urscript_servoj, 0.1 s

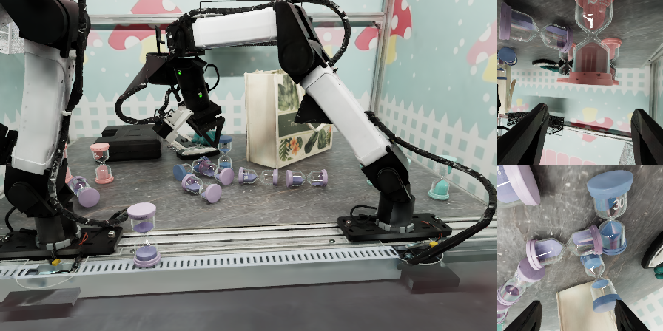R joints 60 132 126 -84 23 -59, 277 49 121, 33 -19 -93, 85 50 20, 59. L joints 86 73 44 -79 48 -67, 133 429 125, 72 -24 -65, 31 95 0, 64. Camera -560 28 346, 94 -9 -34, -9 -100 0
servoj([1.0462, 2.3009, 2.1997, -1.4584, 0.3976, -1.0261]) # right
rq_move(93) # right
servoj([1.5018, 1.2691, 0.7706, -1.3773, 0.8462, -1.1635]) # left
rq_move(79) # left

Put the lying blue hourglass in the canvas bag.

servoj([1.0786, 2.4005, 2.3111, -1.3860, 0.3986, -1.1173]) # right
